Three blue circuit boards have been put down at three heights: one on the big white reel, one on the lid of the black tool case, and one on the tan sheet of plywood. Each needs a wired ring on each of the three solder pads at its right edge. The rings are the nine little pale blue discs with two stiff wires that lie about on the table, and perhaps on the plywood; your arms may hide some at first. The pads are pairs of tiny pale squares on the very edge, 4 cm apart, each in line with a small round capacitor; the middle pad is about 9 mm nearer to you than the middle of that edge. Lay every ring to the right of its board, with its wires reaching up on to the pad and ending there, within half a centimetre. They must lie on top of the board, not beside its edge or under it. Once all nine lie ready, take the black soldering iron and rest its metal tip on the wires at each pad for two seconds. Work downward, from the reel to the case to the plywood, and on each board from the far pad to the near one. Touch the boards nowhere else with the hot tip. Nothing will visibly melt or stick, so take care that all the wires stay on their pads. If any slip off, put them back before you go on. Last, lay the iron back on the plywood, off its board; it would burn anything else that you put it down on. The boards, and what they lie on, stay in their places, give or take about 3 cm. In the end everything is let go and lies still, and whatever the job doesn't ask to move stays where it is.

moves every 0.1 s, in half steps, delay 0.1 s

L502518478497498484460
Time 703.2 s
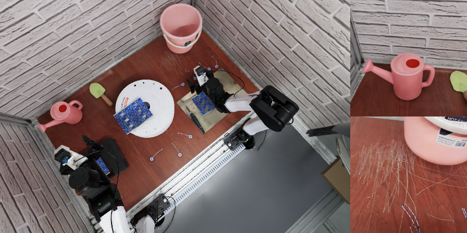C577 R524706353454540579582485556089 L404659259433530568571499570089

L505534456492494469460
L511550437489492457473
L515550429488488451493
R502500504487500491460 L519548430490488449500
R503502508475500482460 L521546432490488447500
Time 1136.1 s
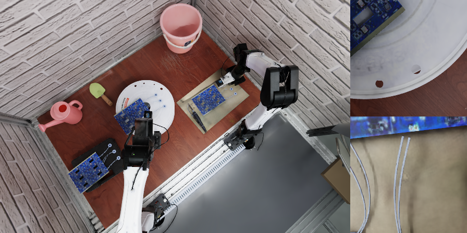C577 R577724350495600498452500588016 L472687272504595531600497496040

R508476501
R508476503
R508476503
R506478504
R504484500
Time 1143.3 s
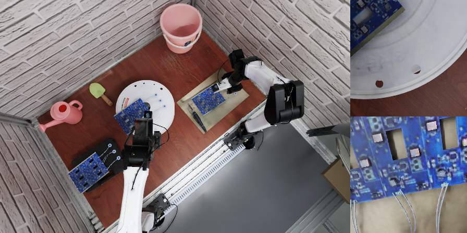C577 R569717337494600500463497593048 L472687272504595531600497496040

R448494476519558509500
R450494476521560509500
R452492479521560509500
R453490483523562508500
R453490485523562508500
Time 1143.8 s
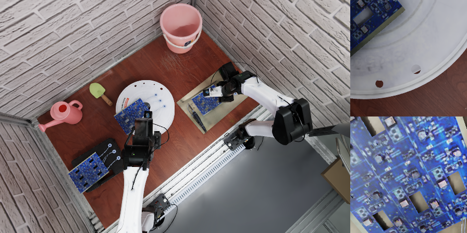C577 R558715326491599510490489599048 L472687272504595531600497496040

R453490483525562510500
R453490485527564512500
R453488485529564514500
R451486488529566516500
R449484490531566518500
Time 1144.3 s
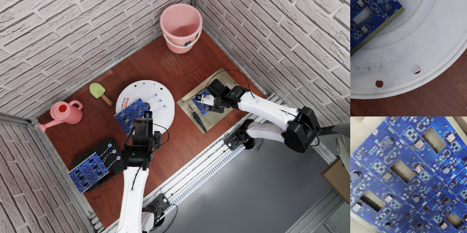C577 R547715315492597522518479596048 L472687272504595531600497496040

R449482492534564522500
R451482494536562527500
R454484495539558533500
R456484499539556539500
R454482501539552543500
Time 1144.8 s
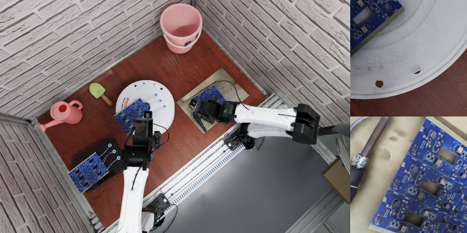C577 R539714307492593537542470586048 L472687272504595531600497496040

R450480504538548549500
R448478504538546553500
R448478502536544556500
R450474504532540554500
R457474509527534546500
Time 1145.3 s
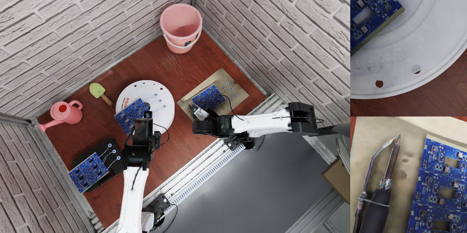C577 R533714301483582554564468569048 L472687272504595531600497496040

R463476511523530544500
R465480511523526538500
R471482510518520533500
R475488514516516525500
R479494516516514521500
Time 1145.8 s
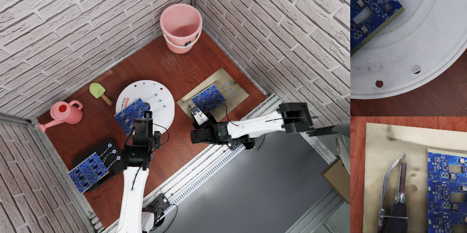C577 R528713299476573564579476557048 L472687272504595531600497496040

R481500513513510517500
R483504511513508515500
R481500511513506515500
R481494511513506513500
R481488513513506513500
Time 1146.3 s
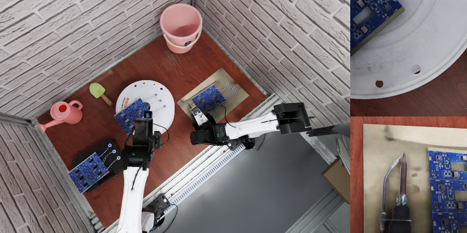C577 R528715299475571566581478554048 L472687272504595531600497496040

R483486513513506511500
R483486513511504511500
R485486513511504509500
R487488511511504507500
R493490509508502503500
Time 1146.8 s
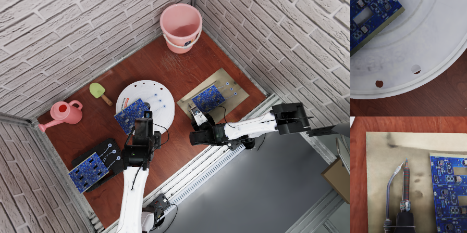C577 R527715299474569568583480553048 L472687272504595531600497496040

R494494506
R494494502
R496496500
hold
hold
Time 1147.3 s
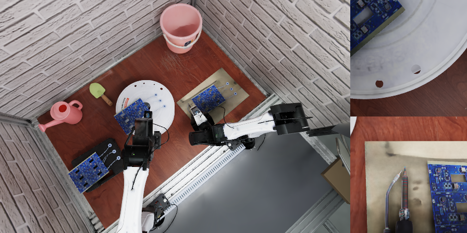C577 R526714300473566570584479551048 L472687272504595531600497496040

hold
R500506502
R500512502
R500526502
R504536502
R508542501
R506532502
R502526502
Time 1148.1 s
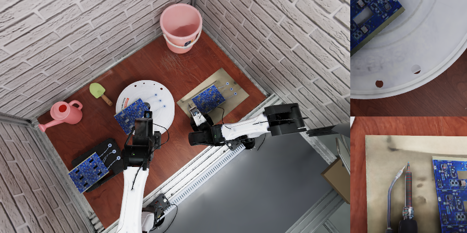C577 R525718300473566570583479551048 L472687272504595531600497496040

R502526502
R506528502
R508530501
R508528501
R506524502
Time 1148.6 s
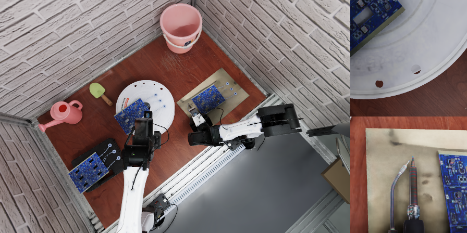C577 R525722300472566570583480551048 L472687272504595531600497496040

R508518501
R508512501
R510512501
R510512501
R512512501
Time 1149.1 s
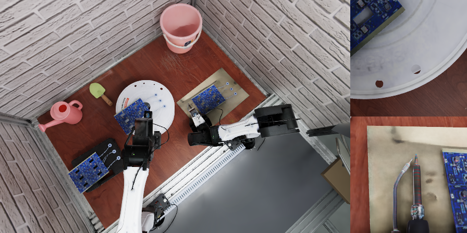C577 R525723300472565570584481551048 L472687272504595531600497496040

R510510501
R506506500
R502504500
R500504498
hold
hold
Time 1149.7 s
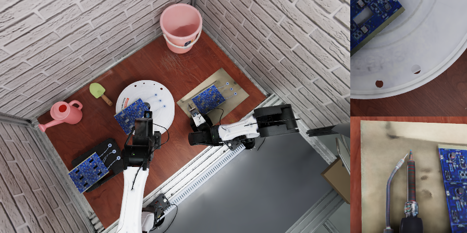C577 R526724301473566570583479551048 L472687272504595531600497496040

hold
hold
hold
R500500498498500500481
R500500498498500500481
R500500500500500500461
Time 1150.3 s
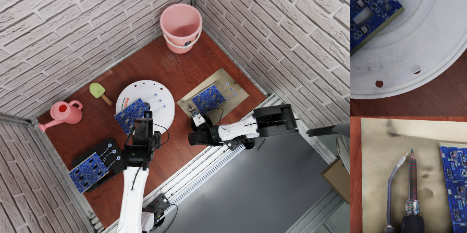C577 R526724301473566570583479552035 L472687272504595531600497496040

R500498500500500502470
R500498500500500502471
R500498500500500502471
R500498500500500502471
R498470498
R498442496
R498444498
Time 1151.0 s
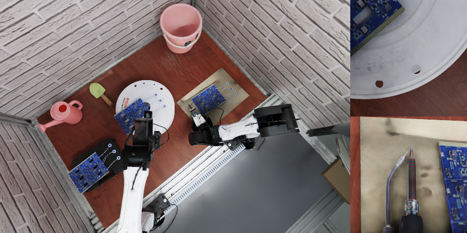C577 R526724300473567570583479552030 L472687272504595531600497496040

R494458500
R500484502
R502492502
R496490500
R494490500
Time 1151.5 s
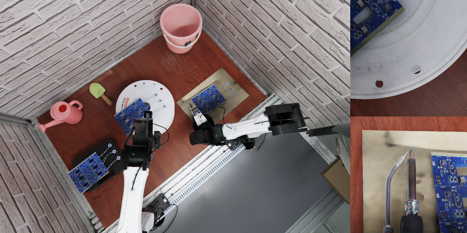C577 R527719300473567569583480552030 L472687272504595531600497496040

R492488501
R492490501
R496492500
R498496500
R498496502
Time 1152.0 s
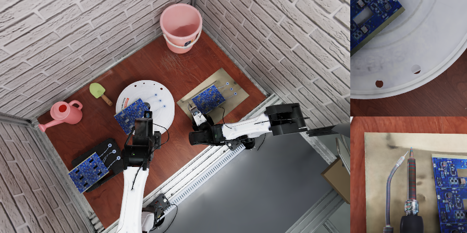C577 R526718300473567569583480552030 L472687272504595531600497496040

R498496504
R500496504
hold
hold
hold
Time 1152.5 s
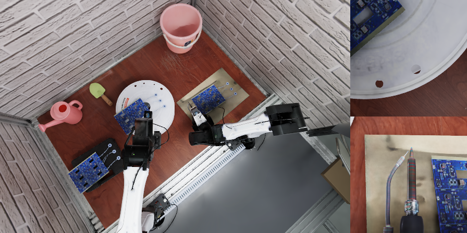C577 R526717300473566570583480552030 L472687272504595531600497496040

hold
R515490509489496489490
R529480516478494478490
R539472519468490468490
R543476511461486461490
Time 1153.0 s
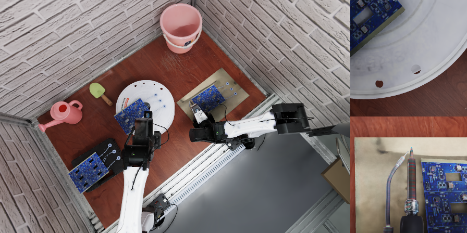C577 R528714303476569568584479551030 L472687272504595531600497496040

R548490502457480455490
R554498496452478453490
R558498494447478458490
R555494490443478464490
R555490490440476472490
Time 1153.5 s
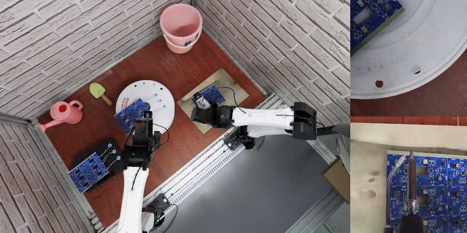C577 R535708310492586550579474556030 L472687272504595531600497496040

R557488490438476480490
R562488492438474497490
R564490491439474510490
R562496494446470526490
R552498494453466538490
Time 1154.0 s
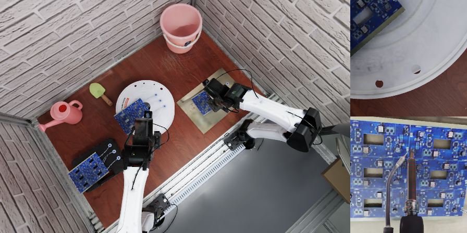C577 R550705317499598521578488562030 L472687272504595531600497496040

R542504497463462547490
R534508498470458552490
R528512500478454556490
R526514500482454557490
R524512504490454557490
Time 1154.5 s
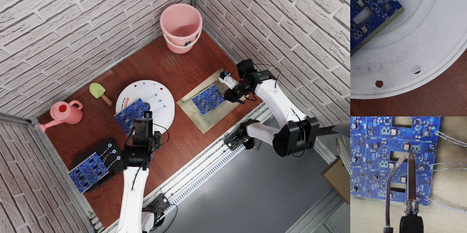C577 R566705324481598505575512565030 L472687272504595531600497496040

R523504512496454556490
R522494522504456554490
R518490525510458549490
R503486514509466543490
R496486506509472537490
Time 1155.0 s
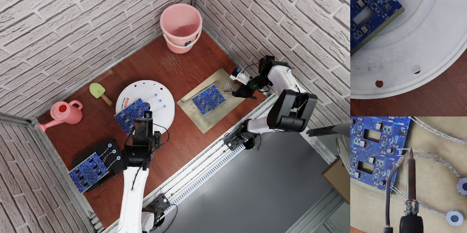C577 R581710330461592492558531575030 L472687272504595531600497496040

R494484504507476536490
R496486504504482534490
R492486503502486532490
R486484499502488530490
R480482495500492528490
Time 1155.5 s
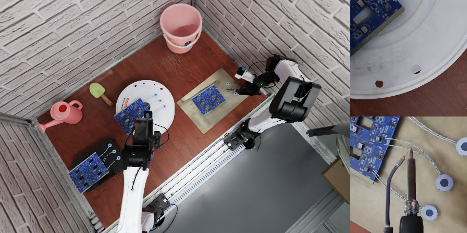C577 R587711333455589490546532583030 L472687272504595531600497496040

R473488490496496526490
R469494486492500527490
R467496484488502527490
R467500484488502527490
R469502486488504527490
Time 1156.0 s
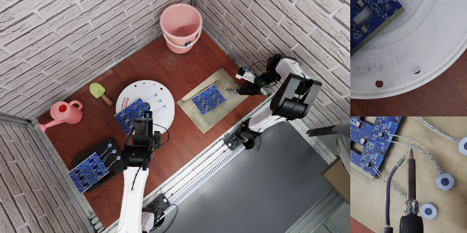C577 R588712333453588487542534584030 L472687272504595531600497496040

R471498490492504525490
R471496494494504525490
R473494494496504522490
R474494496496504522490
R474494496496506522490
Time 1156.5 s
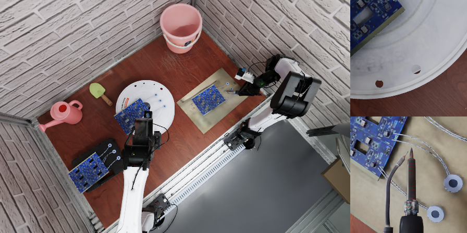C577 R587712332452586485541537583030 L472687272504595531600497496040

R474494496496506522490
R478494498497506520490
R482494499497504516490
R500500500500500500490
R500500500
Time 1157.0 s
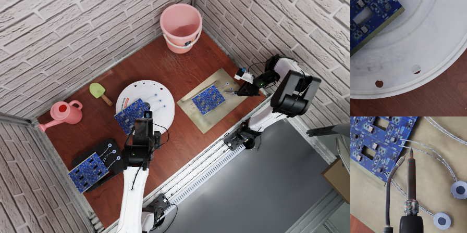C577 R586712331449584483539541582030 L472687272504595531600497496040

R500490504
R500490504
R492484499510504495490
R486480495521508490490
R486482495521508490490
R479476491525510488490
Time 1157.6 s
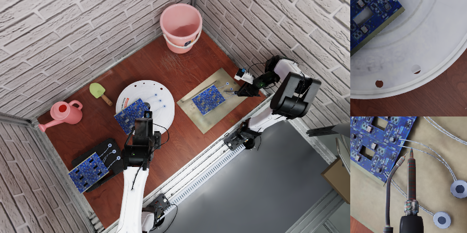C577 R585712331450586487541537583030 L472687272504595531600497496040

R475480494527512488490
R477490490517510491490
R486498495506508496490
R492506503
R492512499494504502490
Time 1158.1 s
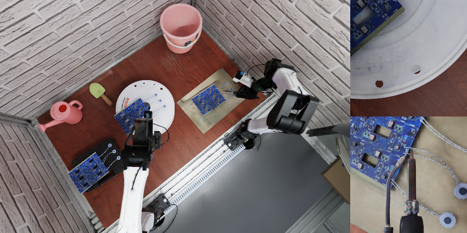C577 R583710329455589498547525585030 L472687272504595531600497496040

R492510495
R492508495
R492502495
R492500497
R492500497
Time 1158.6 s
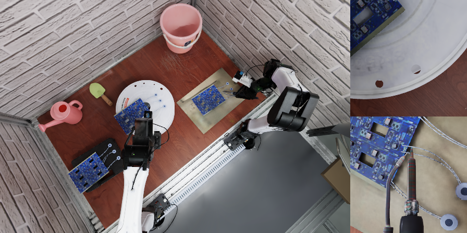C577 R583711329454589496547528584030 L472687272504595531600497496040

R492500495
R492500495
R492498497
R494496500
R496494502
R498494502
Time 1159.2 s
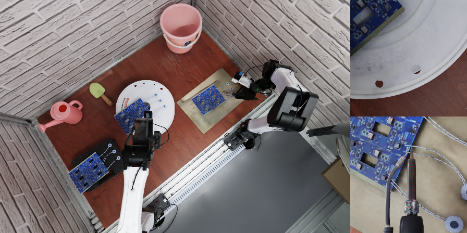C577 R582712328454589496548528583030 L472687272504595531600497496040

R498496500
hold
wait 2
R496500500498498502490
R494500500
R496500500
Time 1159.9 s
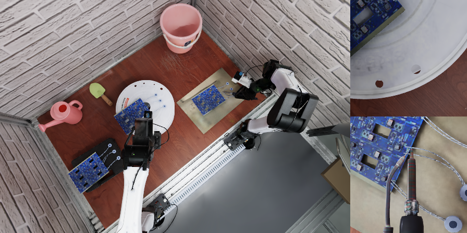C577 R582711328454589497548528583030 L472687272504595531600497496040

hold
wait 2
R500504498496500500490
R500508498492500501490
R500512496492500503490
R500512496490500503490
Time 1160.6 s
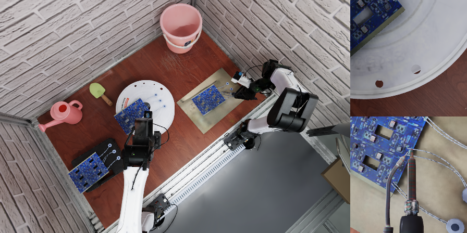C577 R581712328454588495547529583030 L472687272504595531600497496040

R500510496492500503490
R500508498492500503490
R500506498494500500490
R500506498
hold
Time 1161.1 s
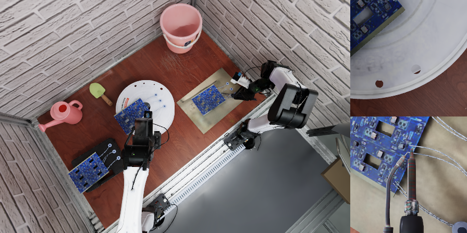C577 R581714327453588492546533582030 L472687272504595531600497496040

R500504498496500500490
R500504498
R500504498
R500504498
hold
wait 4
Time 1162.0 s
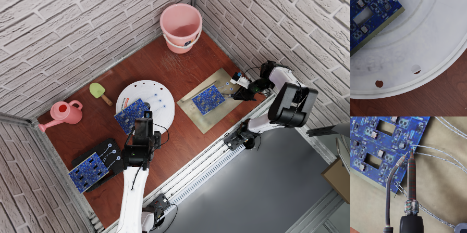C577 R581714327452587491546534582030 L472687272504595531600497496040

hold
hold
hold
hold
hold
hold
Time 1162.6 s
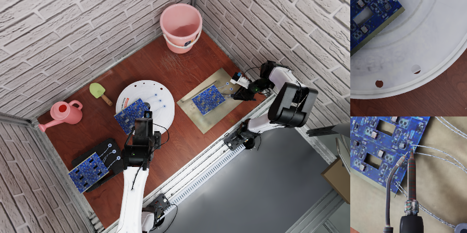C577 R581714327452587491546534582030 L472687272504595531600497496040

hold
hold
hold
hold
hold
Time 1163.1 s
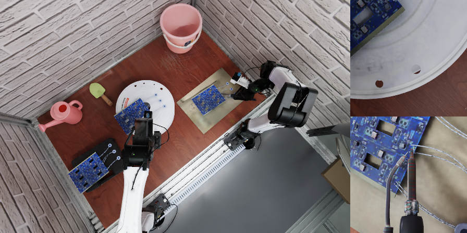C577 R581714327452587490546534582030 L472687272504595531600497496040

hold
hold
hold
hold
hold
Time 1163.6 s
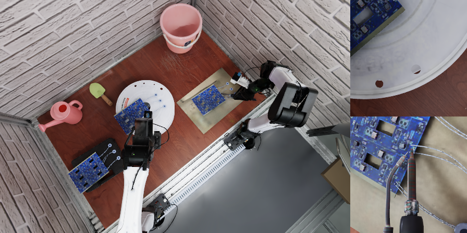C577 R581714327452587490546534582030 L472687272504595531600497496040

hold
hold
hold
hold
R505480508514500495490
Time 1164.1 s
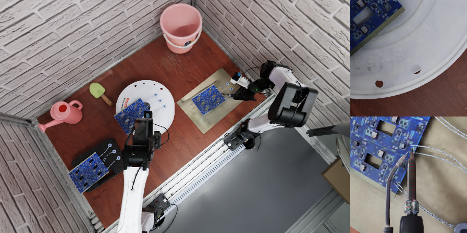C577 R581714327452587491546534582030 L472687272504595531600497496040

R509460515525500492490
R507460516525500492490
R507472512518500495490
R504490504506500498490
R504498502
R504498502
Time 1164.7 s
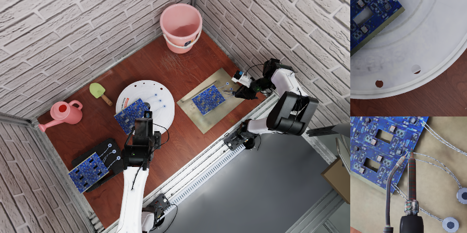C577 R581709329455589499547525585030 L472687272504595531600497496040

R504500504
R504500504
R502500504
R502498504
R502498504
R502498504
R502498504
R502498504
R502504502500500500490
R502510500496500502490
R504516498492502503490
R502520496490500503490
R500522494488500505490
R500516494490500503490
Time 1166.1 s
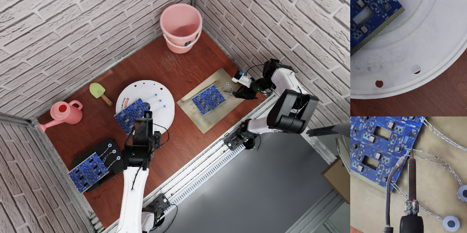C577 R582710328454589497548527584030 L472687272504595531600497496040

R500512496494500502490
R500508496
R500506498
R498506496
R498506496
R498506496
R498506496
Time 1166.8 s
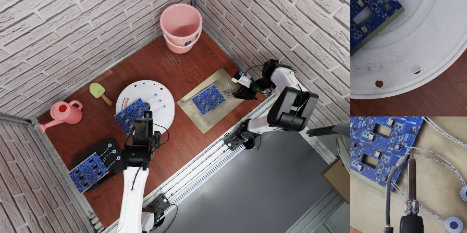C577 R582712328454589495547529583030 L472687272504595531600497496040

R498504498
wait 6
R498504496496500502490
R498506494
R498508494494500502490
R498506494
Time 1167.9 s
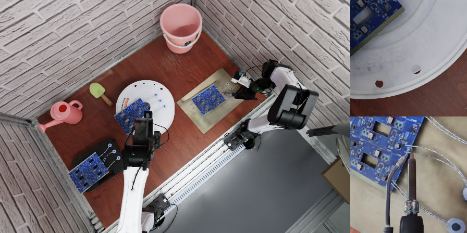C577 R582713328453588493547531582030 L472687272504595531600497496040

R498506494494500502490
R498506494
R498506494
R498504496
R498502496496500502490
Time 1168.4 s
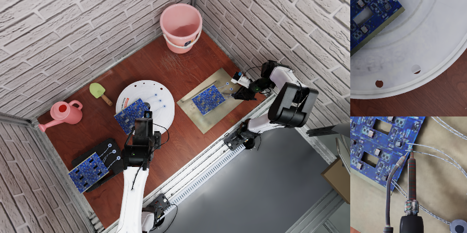C577 R582714328453588491547533582030 L472687272504595531600497496040

R498502496
R498502496
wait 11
R500502496
hold
hold
R498502496
R498502496
hold
hold
hold
hold
R500502496496500500490
R500504496
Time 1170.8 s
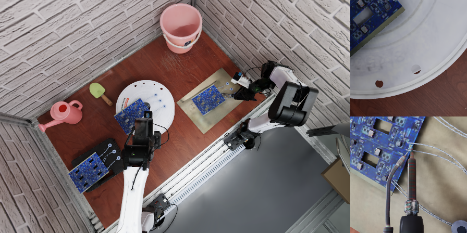C577 R582714327452587491547535581030 L472687272504595531600497496040

R500502496
hold
hold
hold
hold
